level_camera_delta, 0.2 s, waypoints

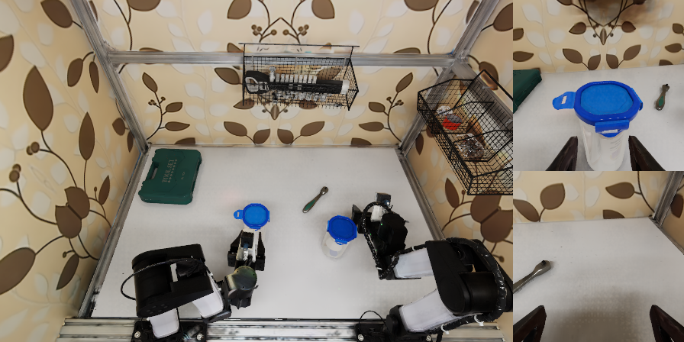R 377 792 493, 8 34 94, 100 1 -9, 95. L -17 753 378, 13 10 99, 99 1 -13, 49. Camera 885, 0 77 64, 100 0 0

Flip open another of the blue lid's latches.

R500500500 L508504504499489501501
